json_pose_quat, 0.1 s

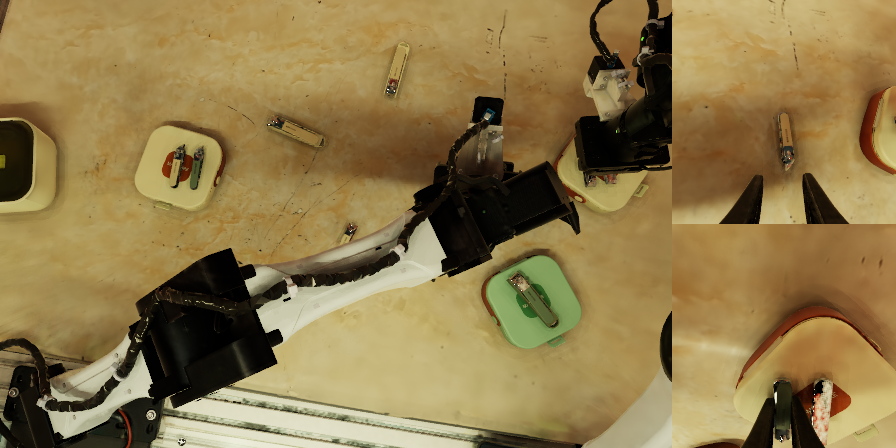R 420 -309 43, -2 0 -100, 22 -98 -1, 11. L 383 -157 59, 64 -18 -75, -3 -98 22, 28. Camera 150 0 767, 18 3 -98, 16 -99 0
{"right": {"position": [0.420, -0.309, 0.043], "rotation": [0.003, -0.994, -0.109, 0.008], "gripper": 0.011}, "left": {"position": [0.383, -0.157, 0.059], "rotation": [0.107, 0.935, 0.025, 0.337], "gripper": 0.028}}

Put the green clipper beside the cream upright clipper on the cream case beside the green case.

{"right": {"position": [0.421, -0.309, 0.043], "rotation": [0.004, -0.994, -0.108, 0.008], "gripper": 0.000}, "left": {"position": [0.383, -0.157, 0.055], "rotation": [0.107, 0.933, 0.031, 0.342], "gripper": 0.029}}
